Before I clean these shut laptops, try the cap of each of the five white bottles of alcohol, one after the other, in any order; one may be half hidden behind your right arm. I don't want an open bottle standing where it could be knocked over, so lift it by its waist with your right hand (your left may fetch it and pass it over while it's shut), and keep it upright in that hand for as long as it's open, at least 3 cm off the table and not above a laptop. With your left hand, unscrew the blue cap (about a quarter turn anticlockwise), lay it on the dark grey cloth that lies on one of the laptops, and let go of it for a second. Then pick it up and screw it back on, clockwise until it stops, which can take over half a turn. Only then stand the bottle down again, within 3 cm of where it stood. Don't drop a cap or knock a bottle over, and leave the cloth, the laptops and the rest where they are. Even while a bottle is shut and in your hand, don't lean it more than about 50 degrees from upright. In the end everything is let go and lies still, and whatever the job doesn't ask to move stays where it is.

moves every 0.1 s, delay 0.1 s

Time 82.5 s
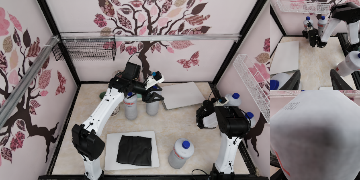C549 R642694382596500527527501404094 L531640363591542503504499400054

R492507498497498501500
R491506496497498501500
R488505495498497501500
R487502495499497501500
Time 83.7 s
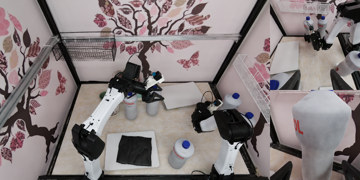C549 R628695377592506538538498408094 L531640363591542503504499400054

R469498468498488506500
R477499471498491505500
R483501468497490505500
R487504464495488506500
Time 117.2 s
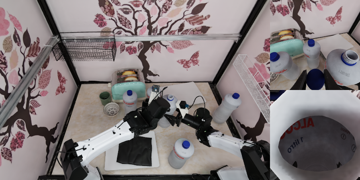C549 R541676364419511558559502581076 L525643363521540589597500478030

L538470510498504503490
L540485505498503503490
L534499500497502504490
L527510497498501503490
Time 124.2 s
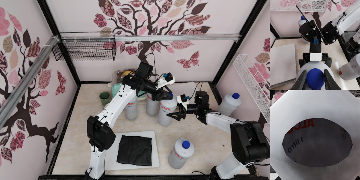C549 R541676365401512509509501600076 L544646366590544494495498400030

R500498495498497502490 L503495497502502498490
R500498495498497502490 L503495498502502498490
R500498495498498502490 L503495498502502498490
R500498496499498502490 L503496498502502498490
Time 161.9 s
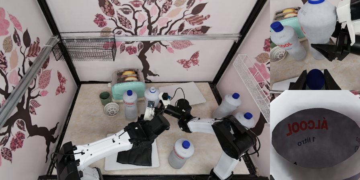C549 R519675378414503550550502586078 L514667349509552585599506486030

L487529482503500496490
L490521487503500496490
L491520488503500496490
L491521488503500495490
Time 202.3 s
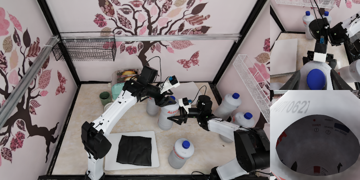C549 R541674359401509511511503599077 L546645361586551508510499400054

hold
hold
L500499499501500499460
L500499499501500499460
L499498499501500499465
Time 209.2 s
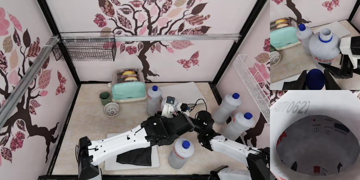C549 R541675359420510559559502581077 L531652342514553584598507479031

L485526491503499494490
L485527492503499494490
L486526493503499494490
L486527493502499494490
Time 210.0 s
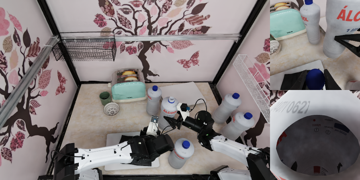C549 R541675359420510559559502581077 L516677335515552584597507479031

L488530494503499494490
L488531495503499495490
L488531495502499495490
L488531496502499495490
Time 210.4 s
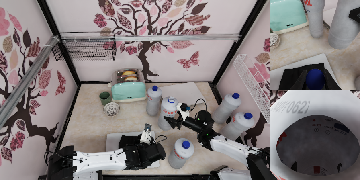C549 R541675359420510559559502581077 L510690332515552584597507478031

L488531495502500494490
L488531495502500494490
L488531495502500494490
L490530496502499494490
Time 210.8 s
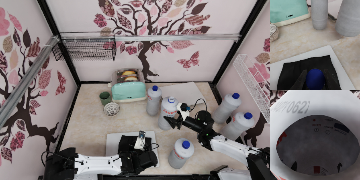C549 R541675359420510559559502581077 L504701329516552584597507477031

L493528497502499494490
L495524498502499494490
L497522499502499496490
L500513500502499496490
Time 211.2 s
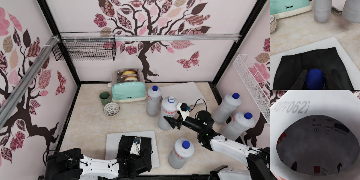C549 R541675359420510559559502581077 L499711327517552584597505477031

L502511501502499497490
L502510501502499497490
L500513501
L499512501
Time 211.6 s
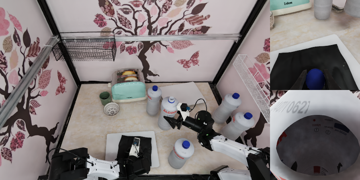C549 R541675359420510559559502581077 L498716327518551584597503477031

L500507501
L501506501
L500508501
L499511501
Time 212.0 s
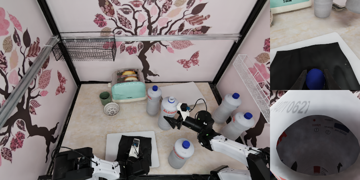C549 R541675359420510559559502581077 L499718327519550584597502477031

L498511501
L500507501
L501504502
L501502502
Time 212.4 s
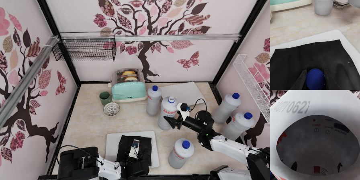C549 R541675359420510559559502581077 L498720327519550584597502477031

L499502501
L498503501
L498503501
L498503501
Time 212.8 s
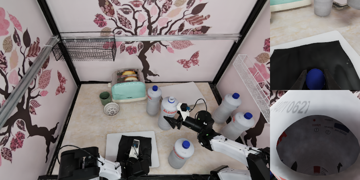C549 R541675359420510559559502581077 L498720327519550585597502477031

L499502501
hold
hold
hold
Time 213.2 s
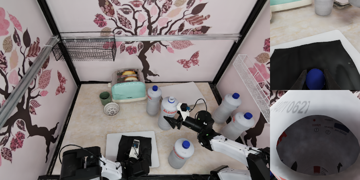C549 R541675359420510559559502581077 L498721327518549585597502477031

hold
L499500500500500500520
L499500500500500500520
L500500500500500500518
hold
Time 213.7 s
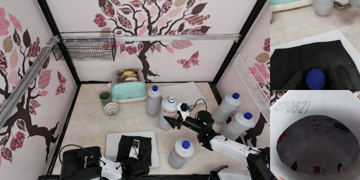C549 R541675359420510559559502581077 L498721327518549585597503478049

hold
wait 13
L500500500500500500460
L500500500500500500460
L500500500500500500470
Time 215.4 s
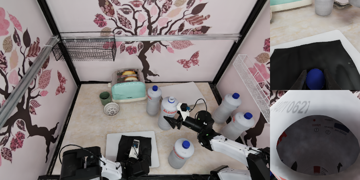C549 R541675359420510559559502581077 L498721327518549585597502478031

L500500500500500500470
L500500500500500500470
L500495500
L500491500
L503474502
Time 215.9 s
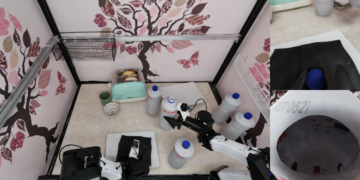C549 R541675359420510559559502581077 L498721327518549585597503478031

L507459504
L514445509
L514442513499499503490
L513444516498499507490
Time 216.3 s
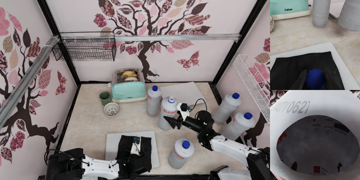C549 R541675359420510559559502581077 L504703330521546586598495479031

L514446515497500509490
L515447515497501509490
L516446515496502508490
L517448516496502508490
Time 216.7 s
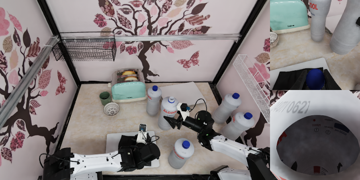C549 R541675359420510559559502581077 L511682336518545587598496483031

L518450516496502508490
L520451517496503508490
L521451518495503508490
L522450519496503507490
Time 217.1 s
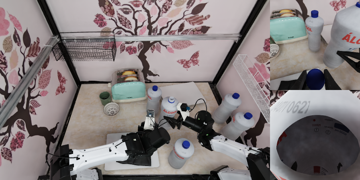C549 R541675359420510559559502581077 L519662343516546587599497484031

L523450519496503507490
L522452518496504507490
L523454519497504506490
L523461519497504506490
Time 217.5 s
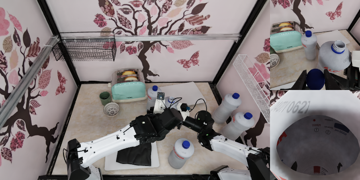C549 R541675359420510559559502581077 L529643351516546587599497484031

L524467519497504507490
L527483520496504507490
L528498520496504507490
L521509514495504507490
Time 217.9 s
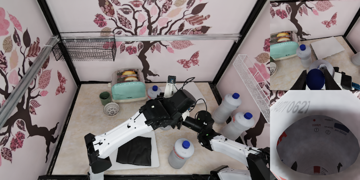C549 R541675359420510559559502581077 L538631358516545588599497483031

L517519510495503507490
L513521507496503505490
L509518506497503503490
L507517505498503501490
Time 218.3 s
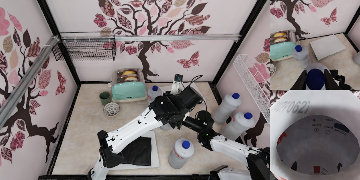C549 R541675359420510559559502581077 L543636361514548586598503482031

L506518504498502500490
L504513503
L502503501500502496490
L503501498500503496490
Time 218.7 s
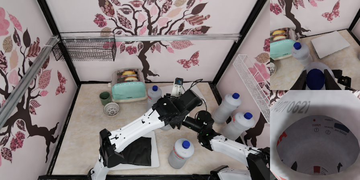C549 R541675359420511558559503581077 L543644363511551586598507484031

L502495497500503495490
R501497500 L503496497500504495490
R501497500 L503499497499504496490
R500498500 L503501497499504497490
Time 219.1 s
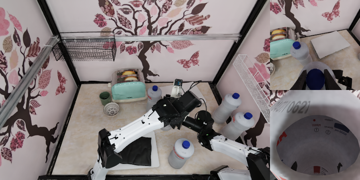C549 R541675359420511558559503581077 L543645363512549586599505484031

R500498500 L502503497499504498490
R500498500 L502503497498504498490
R500498500 L502503497498504499490
R500498500 L503503496497504500490
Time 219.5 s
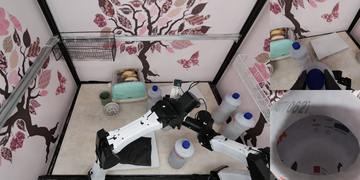C549 R541675359420511559559503581077 L543645363513548587599503484031

R500497500 L502503496497504500490
R500498500 L502503496497504500490
R500498500 L502503496497504500490
R500498500 L502503497498503500490
R500498500 L502503497498503500490
R500498500 L502502497
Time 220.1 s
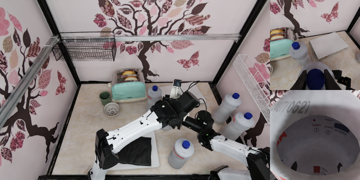C549 R541675359420511559559502581077 L543645363514549586598503482031

R500498500 L502502497
R500498500 L501502498
R500498500 L501502499
L500502499
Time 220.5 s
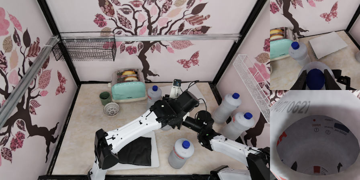C549 R541675359420511559559502581077 L543645363515549586598502481031

L500502499
L500502499
L500502500
L500502500
L500502500
L500502500
L500502500
R500498500501497500490 L501503499499508500490
R500498499501493500490 L502503499499516500490
R499498499501490500490 L504504499499523501490
R500497501501489501490 L507503500500527501490
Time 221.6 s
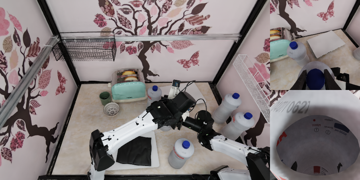C549 R541676358416511553554503584077 L543646361525551582595501470031

R500494503501489501490 L508501502501528500490
R499491504502489501490 L507497501502528500490
R499489504503489501490 L507495500503528500490
R499491503503489501490 L506496499503528500490
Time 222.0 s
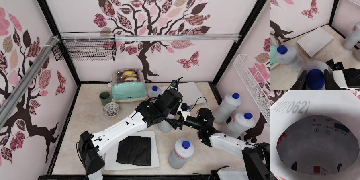C549 R541676358411511545545504589077 L544647362547551572584500445031

R499494501502488500490 L505499498502528501490
R499497500501488500490 L505499498502528501490
R499497499501487500490 L504499497501529502490
R498498498500486500490 L504500496501529502490
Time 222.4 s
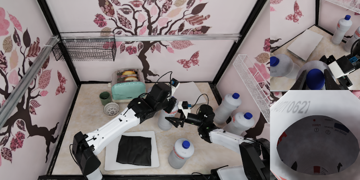C549 R541675359408509538538503592077 L545646362564550559568499427031

R498499497499485499490 L503501495501529502490
R498500496499485499490 L503500496501529502490
R500503496497486499490 L504503497500529502490
R500507494495485499490 L504507497498529503490
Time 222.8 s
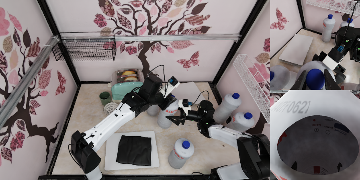C549 R541672361404507528528499596077 L545643361579548538542502409031

R500509492494484499490 L504508495497529503490
R499508490495483499490 L503508493497529502490
R498508488495482499490 L502507492497530502490
R498508487494481499490 L502508490496531502490
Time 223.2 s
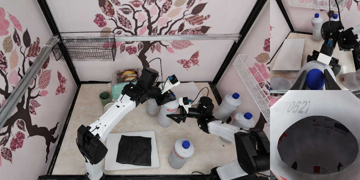C549 R541672362402508520520498598077 L546643362586549516517504401031

R498509485494483499490 L501508490495523501490
R498510483494486499490 L501510488495515501490
R497512480493487500490 L499511487494509502490
R497510480493488501490 L500508488495507501490
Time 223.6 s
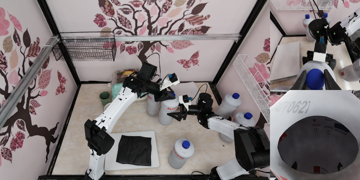C549 R542672364402509517517496599077 L546643363587549505503505400031

R497509480492488501490 L500507489495507501490
R497509480492488501490 L500507489494507501490
R497509480492488501490 L501507490494506500490
R498507480492488502490 L501505490495505500490
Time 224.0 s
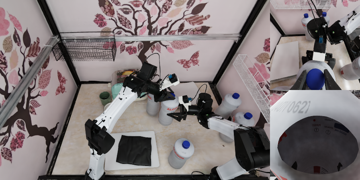C549 R542673364402510517516497599077 L545644363587550503501503400031

R498504481493488502490 L501502490496504499490
R498501482494489502490 L502500490497504499490
R498500485494491502490 L503498493499503498490
R499499488495493502490 L503497495500503498490
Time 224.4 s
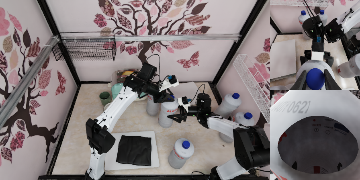C549 R542675361401511511511499599077 L545646362586551499500499400031

R499498491496495502490 L503496497501502498490
R499498493497496502490 L503496498
R499498495497497502490 L503496499
R499498496498498501490 L503497500
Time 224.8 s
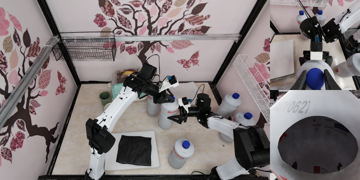C549 R542675360401510508508501600077 L545646361586551497498498400031

R500498498 L503498500
R500498498 L502498501
R500498499 L502498501
R500498499 L502498501
L502498501
L502498501
L502498501
L502498501
L502499501
L502499501
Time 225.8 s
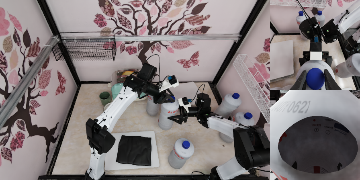C549 R542675359401510506507502600077 L545645361586550497498498400031

hold
L501499501501500500524
L501499501501500500524
L500500501501499500522
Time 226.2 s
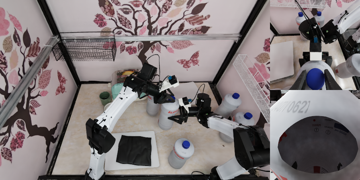C549 R541672357400506500500503600077 L547644356587548491491499400053

R501508508500507497490 L493503515500493503500
R503513513499511496490 L487504524500489504500
R503513513500511496490 L488503523501489504500
R503513513499511496490 L479495517501487504500
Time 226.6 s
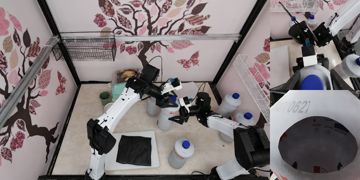C549 R541671356400505497497502600077 L547645357588547491491499400054

R502513512499510496490 L470487509501487503500
R502509512499509496490 L462479503501487502500
R501506510500507497490 L454478499502489501500
R501504507501505498490 L451482497503492500500
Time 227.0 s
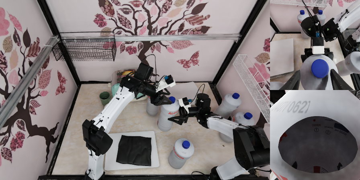C549 R541674357400508503503503600077 L538643361587550501503498400054

R500502504500503499490 L452493497502495501500
R488493505501504499490 L454501497501497501500
R476484508503506499490 L456503494501499500500
R467476511504508499490 L456502491501500500500
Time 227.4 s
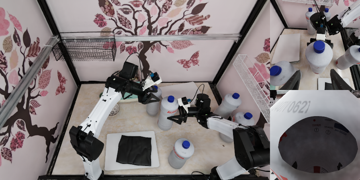C549 R539674359401511508509504600077 L522644363585552508511497401054

R466472511505508500490 L456498489502500499500
R470468515506510502490 L457497487503500499500
R474466519507511503490 L458499486503501499500
R476466519508510503490 L458501485502500499500
